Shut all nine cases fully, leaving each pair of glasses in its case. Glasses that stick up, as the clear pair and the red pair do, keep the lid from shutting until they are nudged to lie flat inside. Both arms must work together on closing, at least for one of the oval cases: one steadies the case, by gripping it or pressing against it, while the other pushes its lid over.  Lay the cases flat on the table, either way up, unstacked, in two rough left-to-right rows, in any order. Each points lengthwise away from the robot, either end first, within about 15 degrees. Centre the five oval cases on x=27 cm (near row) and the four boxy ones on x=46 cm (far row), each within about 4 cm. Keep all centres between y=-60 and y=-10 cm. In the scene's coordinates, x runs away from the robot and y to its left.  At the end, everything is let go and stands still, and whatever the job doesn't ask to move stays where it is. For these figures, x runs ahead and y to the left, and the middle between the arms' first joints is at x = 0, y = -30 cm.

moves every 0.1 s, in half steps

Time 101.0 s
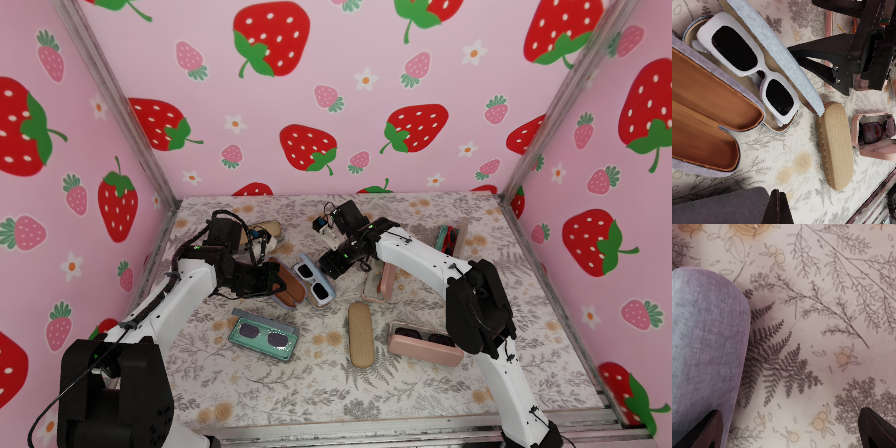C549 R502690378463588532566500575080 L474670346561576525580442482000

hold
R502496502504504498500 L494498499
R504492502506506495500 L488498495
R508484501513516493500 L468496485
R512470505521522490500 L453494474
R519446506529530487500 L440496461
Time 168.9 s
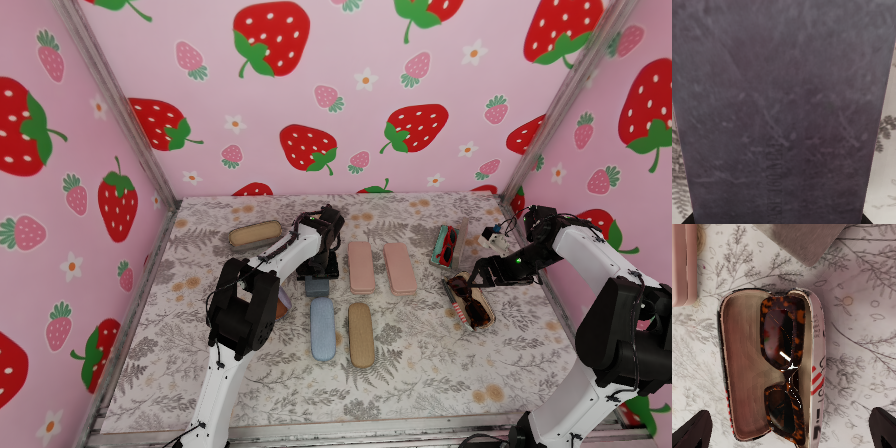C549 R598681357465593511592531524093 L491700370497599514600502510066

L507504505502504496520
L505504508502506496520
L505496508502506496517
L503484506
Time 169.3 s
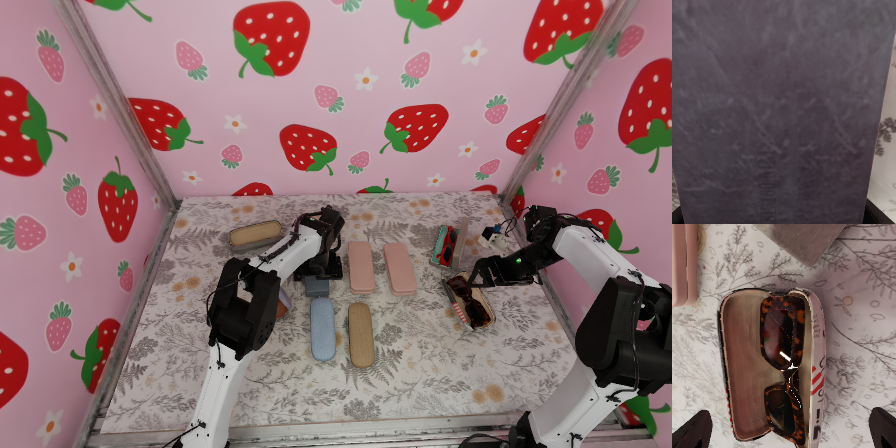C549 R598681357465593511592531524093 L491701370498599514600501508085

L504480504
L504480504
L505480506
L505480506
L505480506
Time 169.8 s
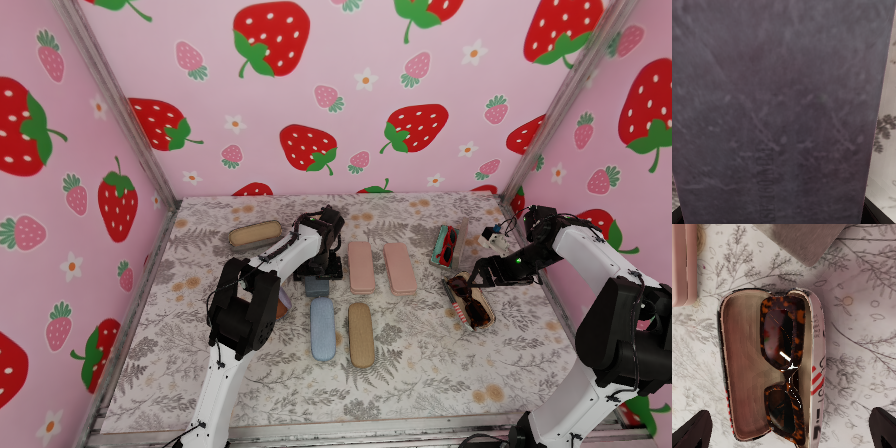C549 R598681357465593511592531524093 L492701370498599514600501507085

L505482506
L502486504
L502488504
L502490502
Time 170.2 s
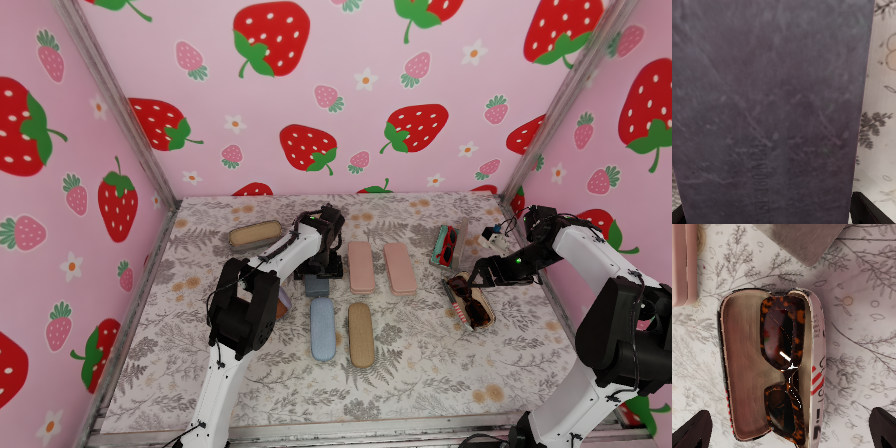C549 R598681357465593511592531524093 L492700371499599514600500507085

L502490504
L500494502
L500494502
L500496502
L500496502
L500496502
L500496502
L500496502
L500496502
L500496502
L500496502
L500496502
L500496500
L500496500
L500496502
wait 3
R498508498 L500492500
R498514498 L500486500
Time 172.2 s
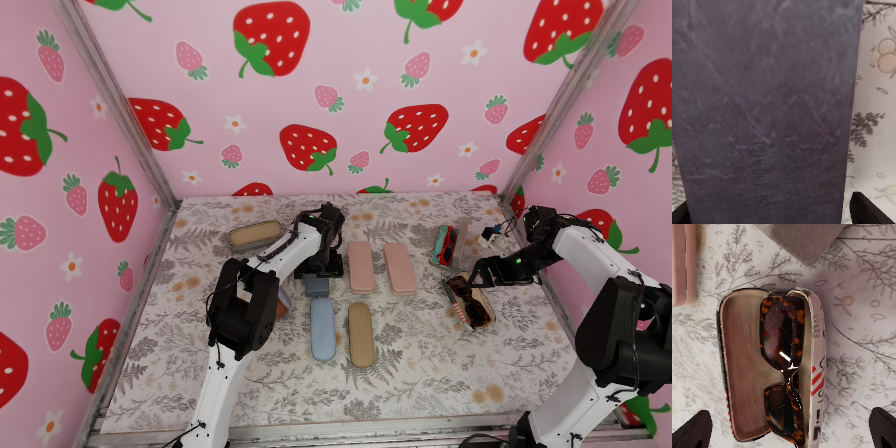C549 R598681356465593511592532524093 L492699371499599515600500507085

R491530493 L498466500
R485538491502498500500 L498448498500498500500
R475544492 L485430489501494494500
R468540497 L470422479501488490500
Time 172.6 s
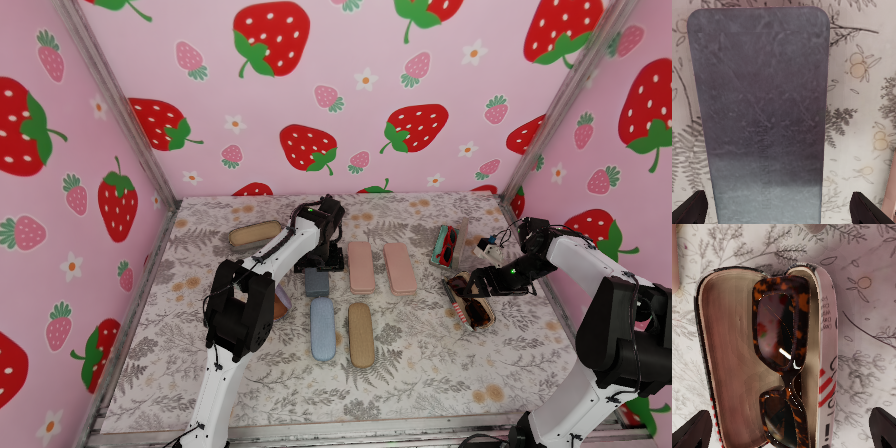C549 R596689353465593508592533523093 L492690372501598518600497507085

R462530503508498497500 L451428466500482482500
R462522505508500497500 L438444459498476476500
R471514509508500497500 L446470461496478478500
R479512510507500493500 L453476468498476474500
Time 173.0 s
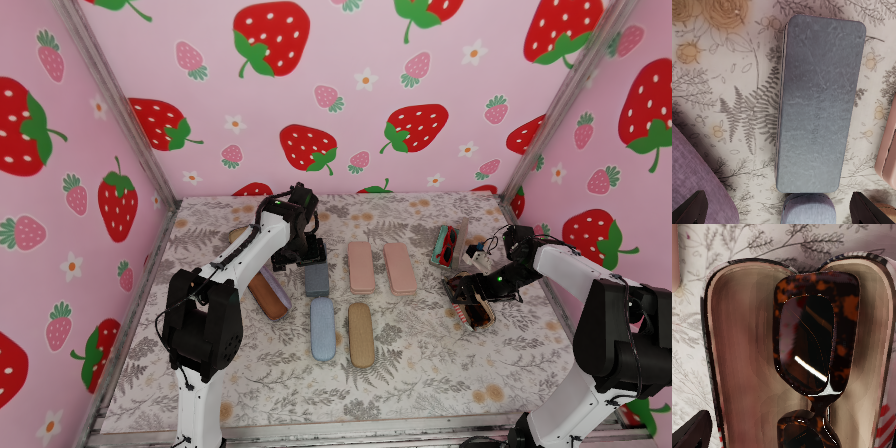C549 R591693351465593509592532524093 L482678367507598521598489516085

R485514509509500487500 L457476470499476470500
R487514507509500485500 L461478469499478470500
R495516509510500475500 L455478468501476466505
R503518510513502467500 L447482469503474464505
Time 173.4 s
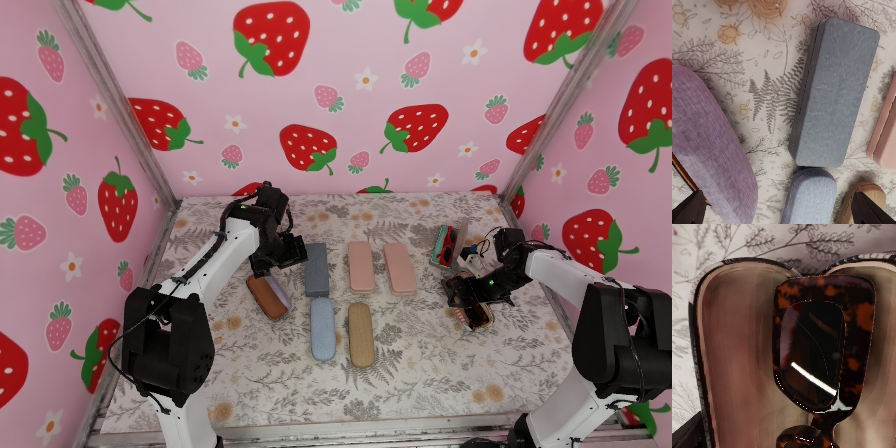C549 R589696351473596512594523526093 L472672361519595525592474529088

R505516510511502471500 L464496475499480470500
R509512511511502471500 L464510477499480470500
R514510517511502469500 L462522477499480468500
R513506515512502473500 L451536464497480462500
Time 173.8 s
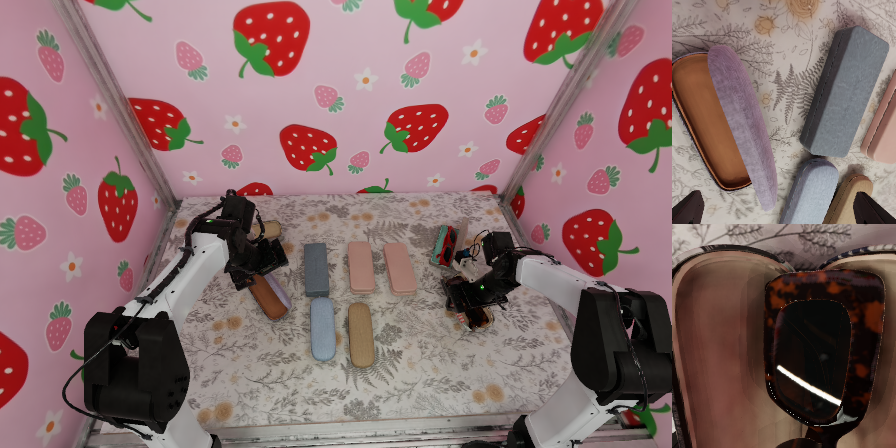C549 R590699351486598515596509527093 L463672355529592528584462539090

R511500513510502477500 L439532465496478460500
R509490511507502485484 L447526475501480462506
R505484512505502489484 L460524476503484464506
R503484508503502494472 L478518482503492472500
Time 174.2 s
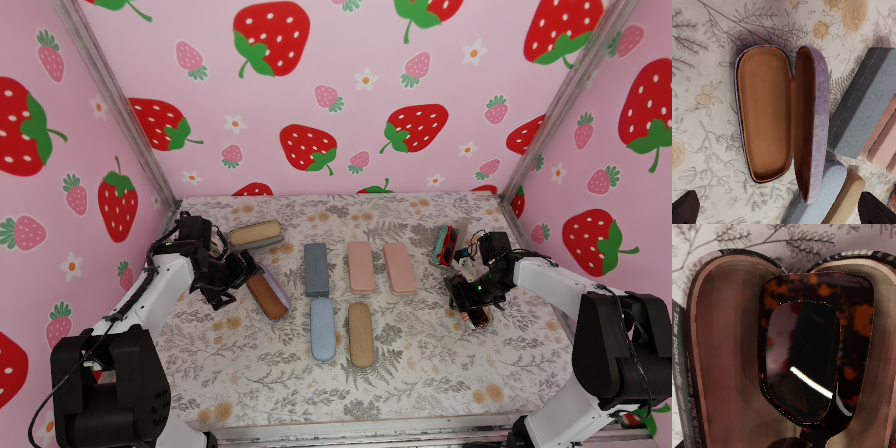C549 R591698352492598518596503526074 L450676349539586532569450552095

R501482508502500496480 L491514489502496476500
R499480508502500496470 L504508498503502484500
R497480506502500496480 L510508499501504488500
R495480507502500498479 L512510497499504492500
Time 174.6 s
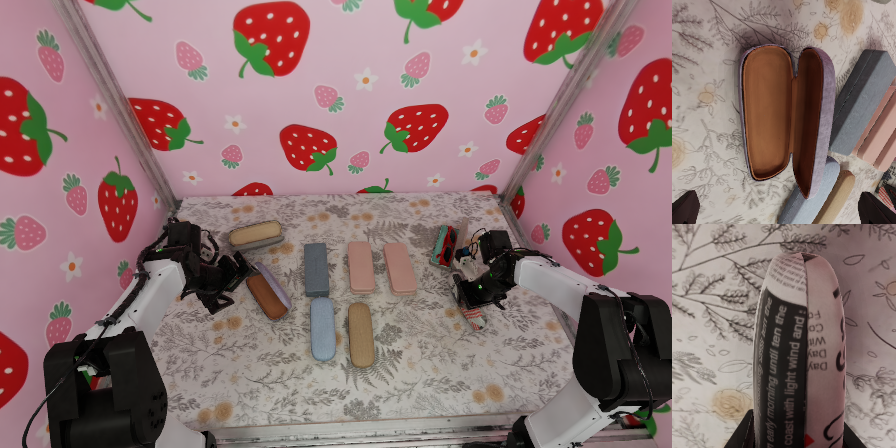C549 R591697352494598518597502526038 L449676349543583534565445552095

R490482505502498498489 L510512497497504494500
R487478507502498498492 L510512495497504494500
R483476508504498498492 L510512495497504494500
R477472508504500500512 L508514495
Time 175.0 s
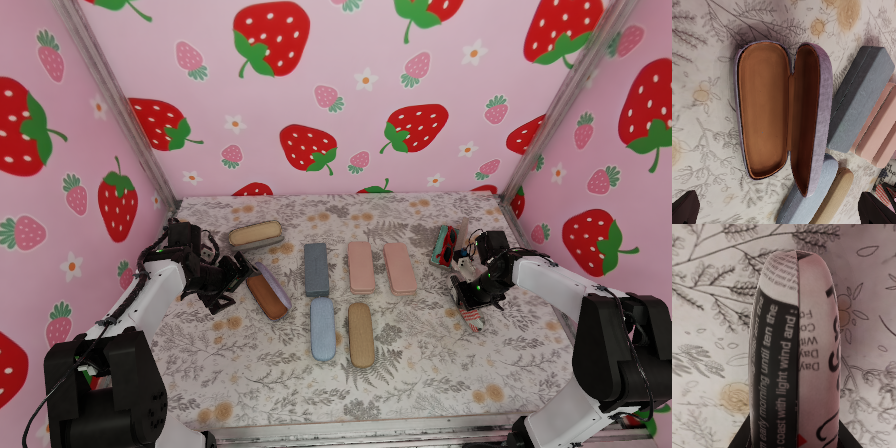C549 R589696350494598516596502527038 L450676349545583534565444551095

R475468508506500499512 L504512498
R465466507506500499530 L502510500
R456468502506500497521 L500508500
R450470499504502498522 L500508500
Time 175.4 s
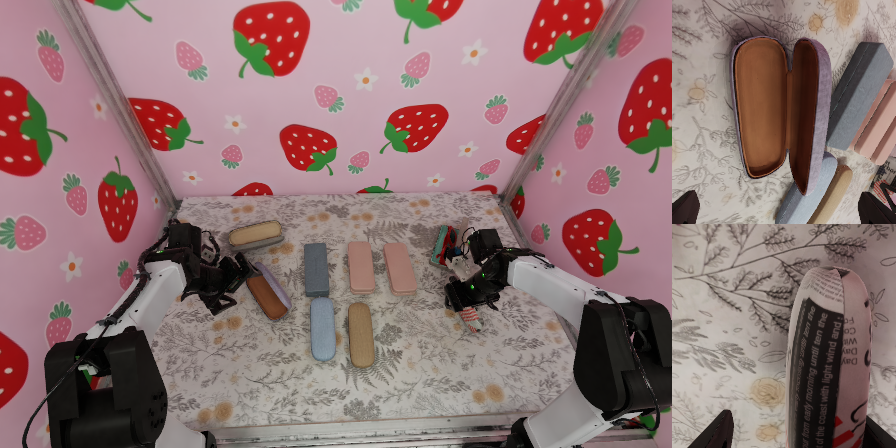C549 R584693350494598518596501528071 L451676348546582534565443550095

R452472498504502498512 L498508500
R458472500504504500506 L498506500
R474476504504504498500
R480474506504504498500
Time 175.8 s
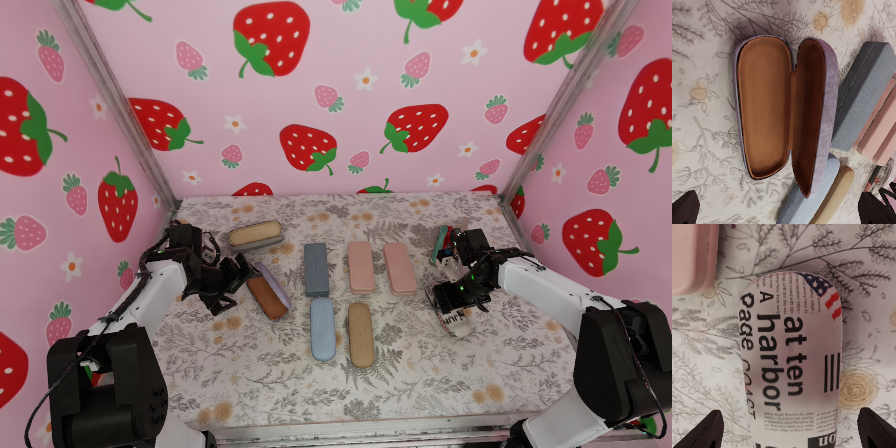C549 R578692348493598517596502528080 L451677348546582533565443551095

R483474508504504498500
R483472508
R483472508
R485474507
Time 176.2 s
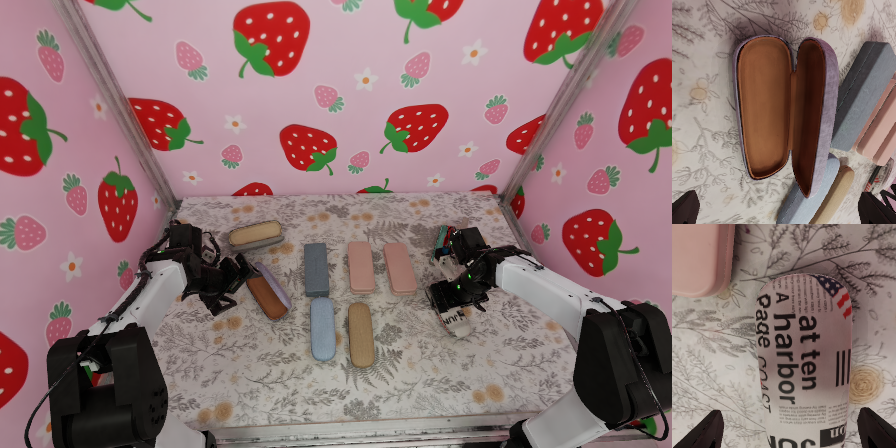C549 R575690347494598517596502527080 L451677348546582533565443551095

R487472507
R487470507
R491474509
R493478511
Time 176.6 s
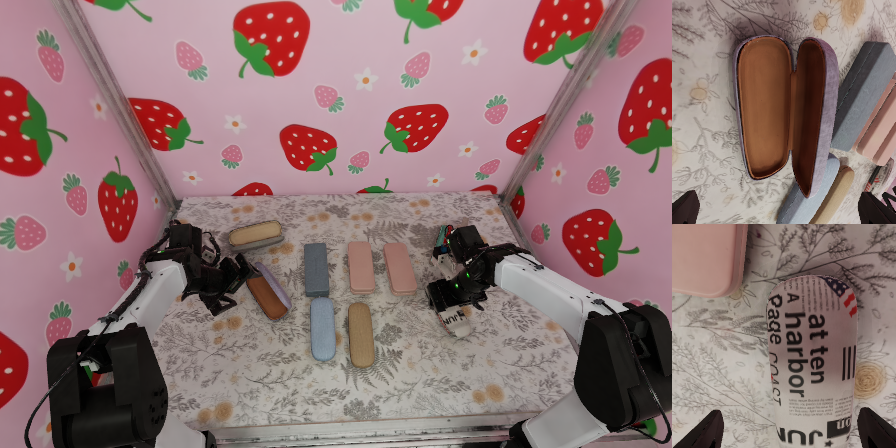C549 R574688347494598517596502526080 L450677348546582533565443551095

R495482511
R497484510
R495484511
R495484511
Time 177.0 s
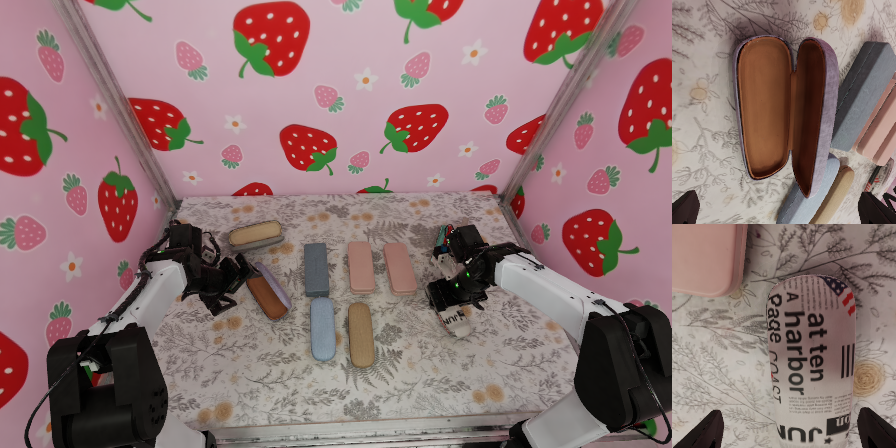C549 R574687347494598517596501526080 L450677348546582533565443551095

R495486511
R499492506
hold
hold
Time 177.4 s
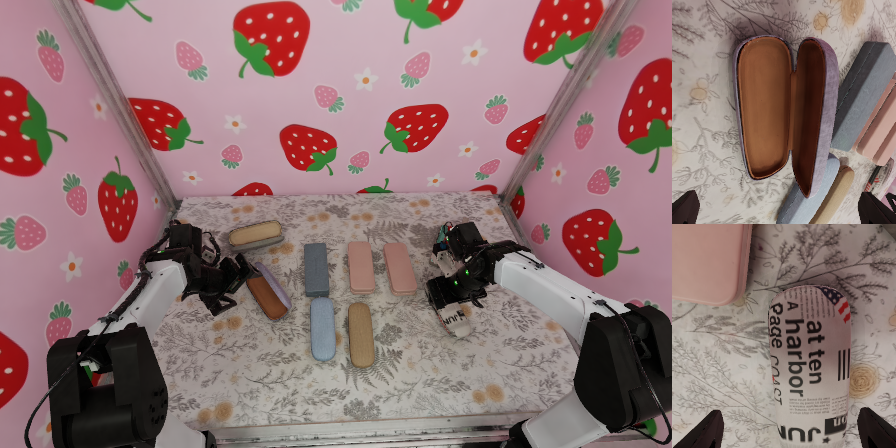C549 R573686348495598519596500526080 L450677348546582533565443551095

hold
hold
R502504500496498498500
R506508499492498499500
R514522499484494495500
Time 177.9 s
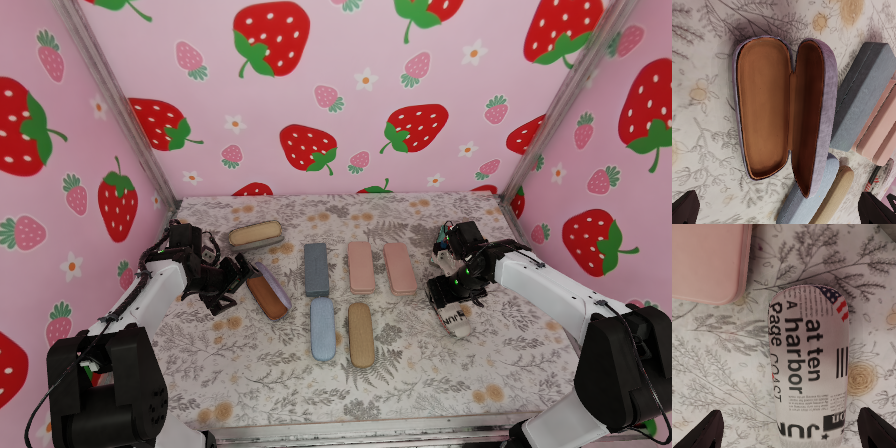C549 R574685348495598519596500526080 L450677349546582533565443551095

R524540496473490492500
R527566491465488489500
R531582487463488489500
R523582484471490493500
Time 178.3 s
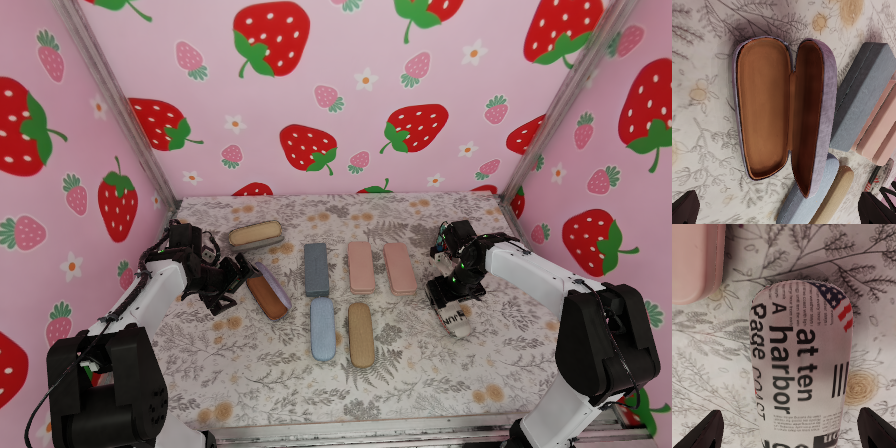C549 R576692349499600506595500530080 L450677349546582533565443551095

R515576487482492496500
R509560491490494497500
R509554491492496499500
R509546489492498499500
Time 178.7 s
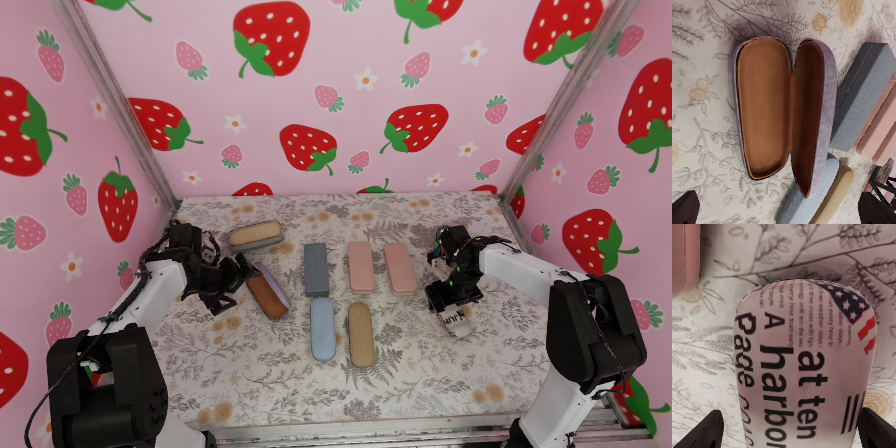C549 R577697349499600503595500532080 L450677349546582533565443551095

R509538489492498499500
R509534487490498499460
R509532487490498499460
R509532485490498499479
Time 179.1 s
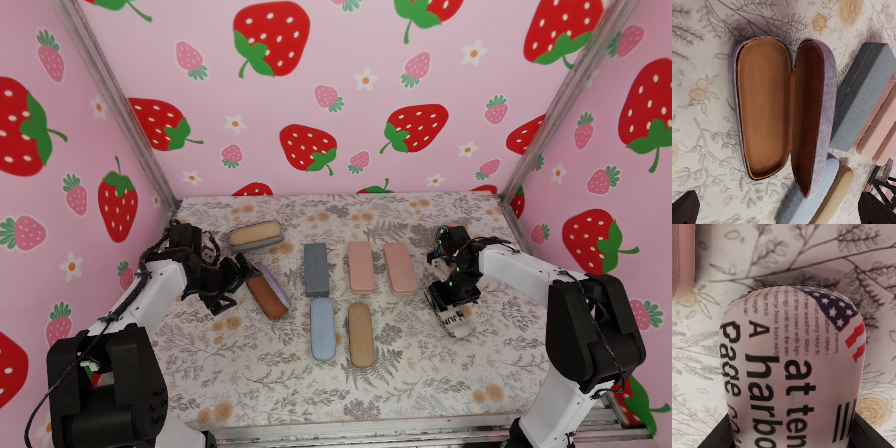C549 R577698349500600504595499532060 L450677349546582533565443551095

R507532485490498499479
R507532485490498499479
R507532485490498499490
R507532485490498499490
R507524485490498499490
R507518485490498499490
R508502479490502499490
R508486475490504499490
R510478455490514499490
R512470435490524499490
R512480417492534499490
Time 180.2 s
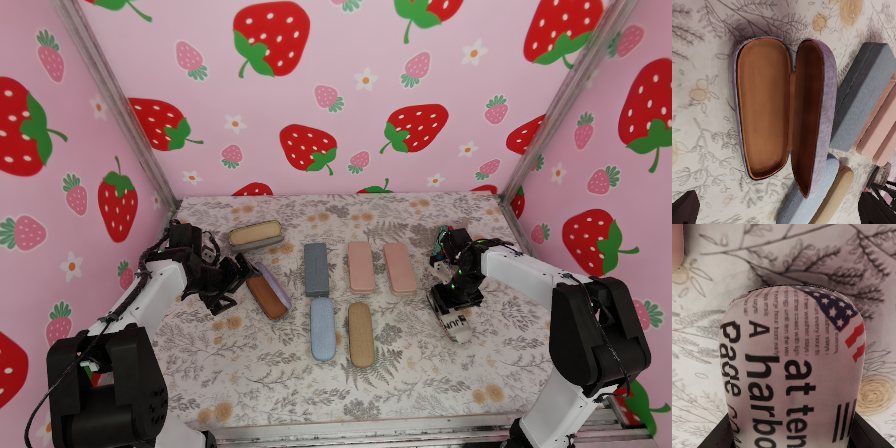C549 R578697345500600501596500527061 L450677349546582533565443551095

R510486417496538500490
R507494441498532500490
R501506462500526500504
R496514478502520502500
